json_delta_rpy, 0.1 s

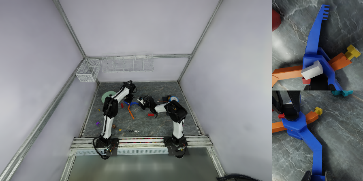R 373 8 35, 45 74 -50, 85 -52 -1, 18. L 386 111 63, 1 0 -100, 91 -41 1, 19. Camera -108 38 889, 62 0 -78, -2 -100 -1

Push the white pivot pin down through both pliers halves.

{"right": {"grip": 0.00}, "left": {"position": {"x": 2.0, "y": -2.7, "z": 8.5}, "rotation": {"roll": -0.9, "pitch": -1.1, "yaw": -0.2}, "grip": 0.00}}
